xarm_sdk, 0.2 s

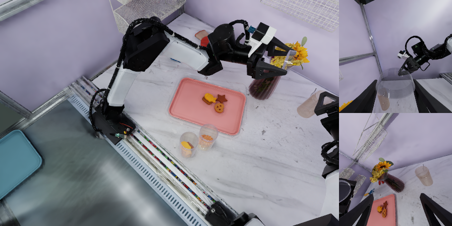R 417 -272 249, 84 48 -25, 26 -76 -59, 93. L 398 -99 318, 14 -95 28, -96 -20 -21, 67. Camera -89 -114 716, 33 33 -88, 68 -73 -2
right.set_servo_cartesian([417.4, -271.6, 249.0, -112.9, -50.1, -42.1])
right.set_gripper_position(843)
left.set_servo_cartesian([397.6, -98.6, 318.4, -36.0, -69.6, 136.0])
left.set_gripper_position(602)

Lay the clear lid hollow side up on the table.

right.set_servo_cartesian([392.6, -257.3, 279.4, -109.1, -41.2, -37.0])
right.set_gripper_position(850)
left.set_servo_cartesian([392.5, -137.5, 319.7, -38.4, -65.7, 132.1])
left.set_gripper_position(456)
